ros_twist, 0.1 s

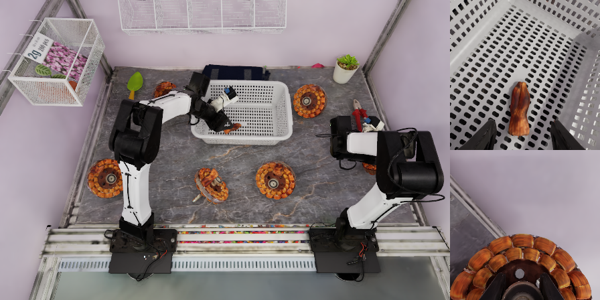R 254 -468 91, 7 -94 -33, -61 -30 73, 31. L 416 49 67, 18 -64 -75, -88 -44 16, 51. Camera -189 42 872, 51 1 -86, 0 -100 -2

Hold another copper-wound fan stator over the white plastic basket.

right_twist: {linear: {x: 0.028, y: 0.010, z: -0.072}, angular: {x: 0.12, y: -0.11, z: 0.00}}
right_gripper: {position: 0.000}
left_twist: {linear: {x: 0.002, y: 0.108, z: 0.089}, angular: {x: 0.13, y: -0.57, z: 0.35}}
left_gripper: {position: 0.051}
